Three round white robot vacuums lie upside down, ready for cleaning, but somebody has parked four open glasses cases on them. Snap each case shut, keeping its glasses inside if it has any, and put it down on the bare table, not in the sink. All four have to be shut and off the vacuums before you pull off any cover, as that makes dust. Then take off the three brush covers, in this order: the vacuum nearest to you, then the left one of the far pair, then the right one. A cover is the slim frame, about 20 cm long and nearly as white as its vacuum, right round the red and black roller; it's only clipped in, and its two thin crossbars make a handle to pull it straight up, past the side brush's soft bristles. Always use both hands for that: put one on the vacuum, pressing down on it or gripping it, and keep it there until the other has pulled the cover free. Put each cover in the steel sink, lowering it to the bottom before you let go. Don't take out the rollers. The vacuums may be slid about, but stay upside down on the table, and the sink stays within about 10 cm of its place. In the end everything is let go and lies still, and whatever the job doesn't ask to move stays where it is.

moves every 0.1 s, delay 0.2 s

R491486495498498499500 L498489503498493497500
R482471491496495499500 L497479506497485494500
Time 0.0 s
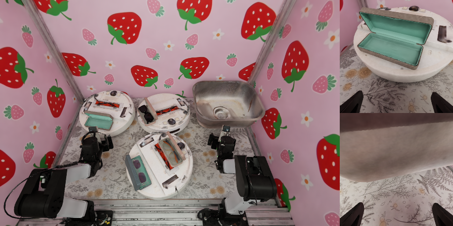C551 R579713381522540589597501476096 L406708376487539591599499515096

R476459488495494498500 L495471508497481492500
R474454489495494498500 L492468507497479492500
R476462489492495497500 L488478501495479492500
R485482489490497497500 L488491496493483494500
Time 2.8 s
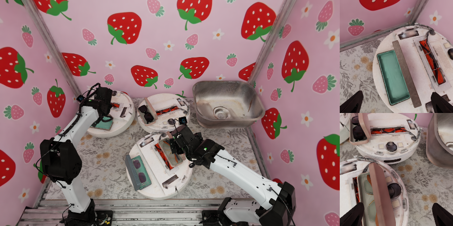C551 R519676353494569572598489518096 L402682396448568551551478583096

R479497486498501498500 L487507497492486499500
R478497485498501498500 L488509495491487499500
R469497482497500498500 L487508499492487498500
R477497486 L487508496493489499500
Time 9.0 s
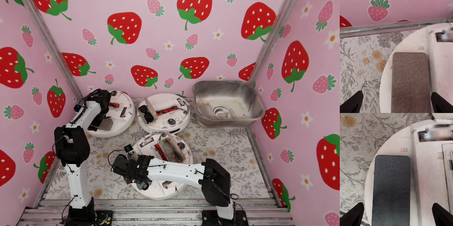C551 R467702330487585550588487545096 L391701396441578523522488597096

R499498500 L505498507
R503499502 L505499507
R503499503 L505500506
R502498503 L504500506
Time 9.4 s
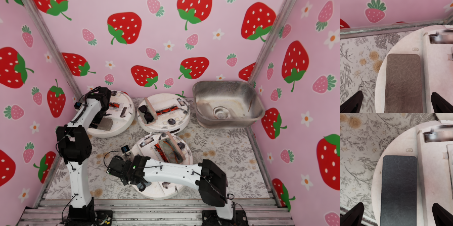C551 R464702328487586550588487545096 L391699399441578523522488597096

R502498503 L504499505
R501498503 L504500503
R501498502 L504502500
R500499502 L504503499
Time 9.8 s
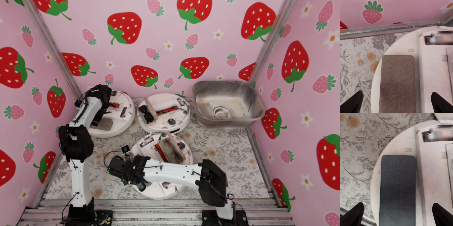C551 R465702328488586550589486544096 L391698401441578523522488597096

L504504500
L504503501
L503503501
L503503501
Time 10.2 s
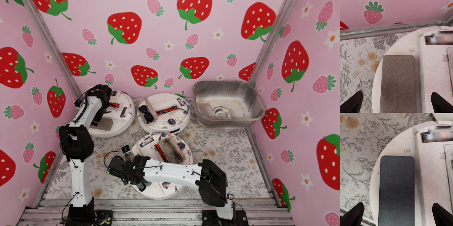C551 R465701329489585551589486544096 L391698401441578522522489597096

L503502500
L502501500
hold
hold
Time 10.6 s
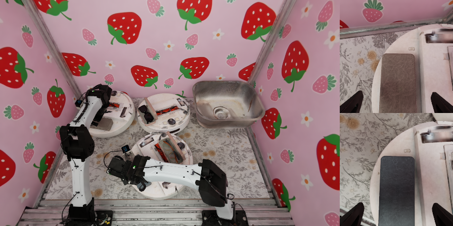C551 R465701329488585551589486544096 L392698401442579521522490597096

hold
hold
R501511500500501500494 L502511501501500500494
R501520500500501500494 L503521503501500500494
R502522500 L504522503
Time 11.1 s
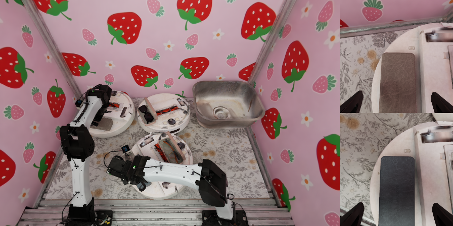C551 R465701329488585551589486544095 L392699401443579521522490597095

R504527500 L504518505
R503525500 L503515507504499500500
R503523501 L502517505
R502520500 L501515505
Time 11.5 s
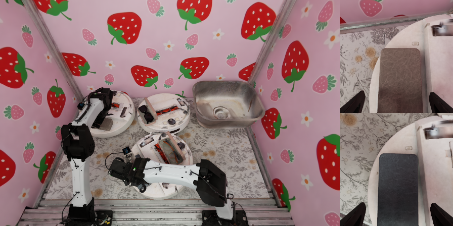C551 R465706329488585551589486543091 L393705401443580520522492597091

R502517500 L501514504
R502516500 L501514504
R503517500 L501515503
R504518500 L501515503
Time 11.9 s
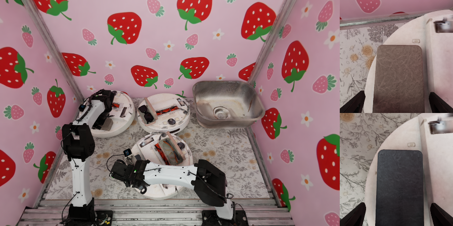C551 R465710329488585551589487543091 L393708401443579521522490597091

R505518500 L501515502
R505515500 L501512502
R504512500 L501509502
R504510500 L501507501
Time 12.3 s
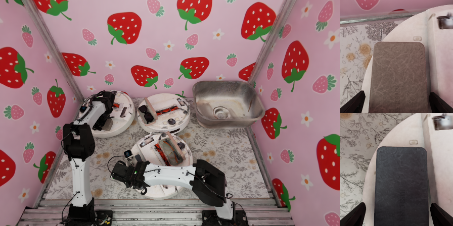C551 R465713329488585551589487543091 L393711402443579521522490597091

R505510500 L501506501
R506510500 L501506500
R506510500 L501505500
R505508500 L501505500
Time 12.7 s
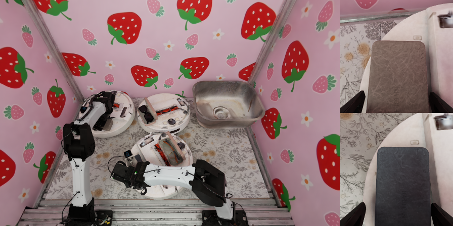C551 R465713329487585552589487543091 L393712402443579521521489597091

R502504500 L500503500
hold
hold
hold
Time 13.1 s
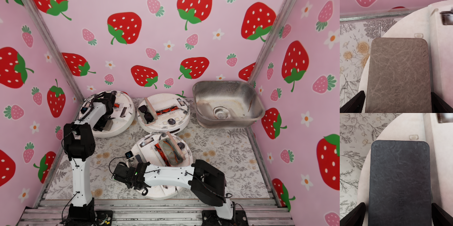C551 R466715329489585551589486543091 L393713402443579521521490597091

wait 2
R501500500500500500493 L499499500500500501493
R501500500500500500493 L499499500500500501493
R500500500500500500486 L499499500499500501486
R499499500500500501486 L499499500499500501486
